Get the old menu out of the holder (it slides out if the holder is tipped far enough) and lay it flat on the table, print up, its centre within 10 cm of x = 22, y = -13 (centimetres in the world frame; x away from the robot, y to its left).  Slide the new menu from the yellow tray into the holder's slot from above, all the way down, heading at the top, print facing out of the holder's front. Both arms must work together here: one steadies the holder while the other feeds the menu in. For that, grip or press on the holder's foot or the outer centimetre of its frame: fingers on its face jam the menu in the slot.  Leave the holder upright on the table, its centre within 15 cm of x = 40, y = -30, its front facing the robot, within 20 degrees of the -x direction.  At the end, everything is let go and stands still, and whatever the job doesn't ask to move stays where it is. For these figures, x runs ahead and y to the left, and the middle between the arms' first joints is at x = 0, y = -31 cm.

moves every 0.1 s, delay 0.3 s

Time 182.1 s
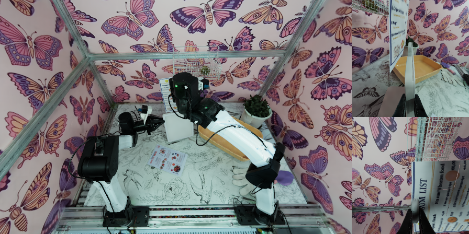C551 R501587372485511598511599491008 L488644363597498524523480405013

R500498496 L496527514486504502490
R499499496 L496524511486503501490
R499499496 L496524506485501501490
R500499496 L497526503485501501490
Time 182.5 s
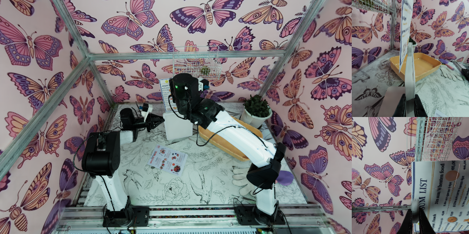C551 R501588372485511598511599491008 L488646366598499518518482403013

R500500495 L498527502485501500490
R500499495 L498527502485500500490
R500497495502500502492 L498524502485500500490
R500495496502500503492 L498520501486500500490
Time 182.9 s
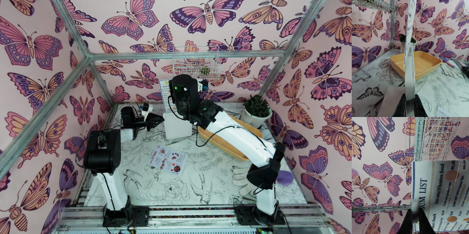C551 R501589372485511598511599490008 L488648368599500517516483403013

R501495496 L498518500486500500490
R501495496 L498518500486500500490
R501495496 L498519500485500500490
R501496496 L498519500485500500490
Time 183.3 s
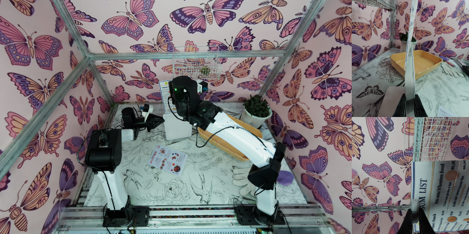C551 R501590372485511598510599491008 L488650369599500517516483403013

R500497497 L498518500485500500490
L498516500485500500490
L499513499486500500490
L500510499487501500490
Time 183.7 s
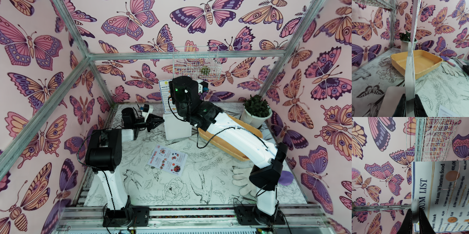C551 R501589371484510598509599492008 L487651369599500517516483403013

R500502501 L501508499489501500490
R500502501 L501508498489501500490
R500502501 L501508496490500499490
R500502501 L501508496491500499490
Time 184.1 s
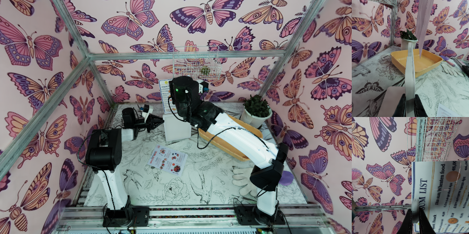C551 R501588371484509598508599492008 L487653369599501517517479404013

L501508495491500499490
L501507496493500500490
R500502501 L501507496494500500490
L501507496495500500490
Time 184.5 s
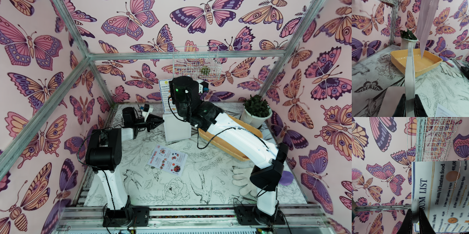C551 R501588371484509598508599492008 L487653370599502517517476404013

L501506497495500500490
L500505497496500500490
L500505497496500500490
L500505498497500500490
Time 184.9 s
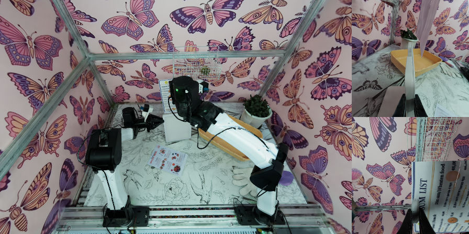C551 R501588371484509598508599492008 L487653369599502517517475405013

L500505499
L500505499
L500504499
L500504499
